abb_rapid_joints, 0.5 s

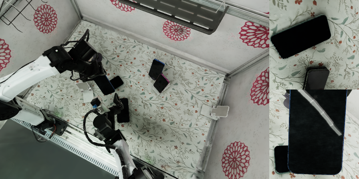R joints 62 91 35 31 27 -13, 260 30 142, 79 51 -34, 61 -69 39, 92. L joints -24 100 91 -64 9 -67, 341 122 189, 22 -26 -94, 61 -71 34, 71. Camera 161 -170 853, 27 13 -95, 43 -90 0
T_ROB_R: MoveAbsJ [62.0,90.5,35.2,30.8,27.3,-12.5], vmax, fine, tool0;
T_ROB_R: g_MoveTo 92.5;
T_ROB_L: MoveAbsJ [-24.2,99.5,91.1,-63.6,8.5,-66.8], vmax, fine, tool0;
T_ROB_L: g_MoveTo 71.2;

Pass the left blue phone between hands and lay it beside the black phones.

T_ROB_R: MoveAbsJ [58.2,99.5,42.3,37.2,22.2,-13.0], vmax, fine, tool0;
T_ROB_R: g_MoveTo 93.0;
T_ROB_L: g_MoveTo 55.5;
